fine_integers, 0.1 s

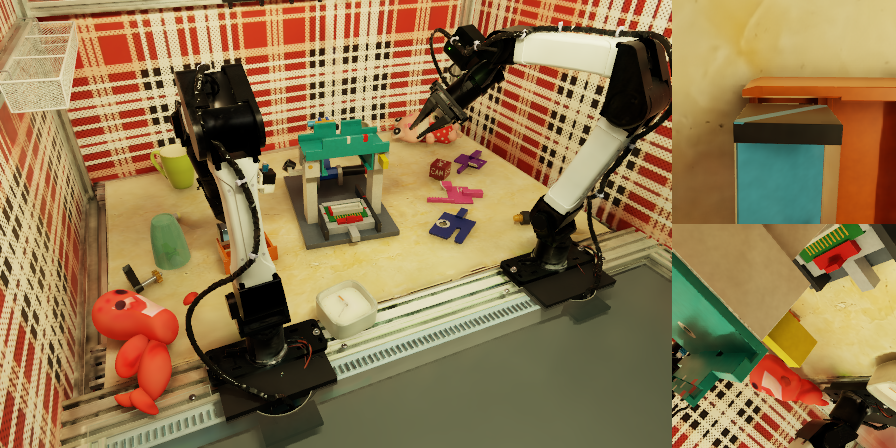R 250 -115 246, 16 74 -65, -70 -38 -60, 17. L 315 278 72, 0 -23 -97, -100 -5 1, 30. Camera -517 394 640, 75 -32 -58, -39 -92 0
24976,-11499,24566,-20821,9600,2335,1659,31457,27834,7213,21448,-20378,2398,2973

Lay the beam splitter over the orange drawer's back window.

24974,-11493,24584,-20819,9589,2327,1588,31141,27663,8684,21350,-20494,2711,2638
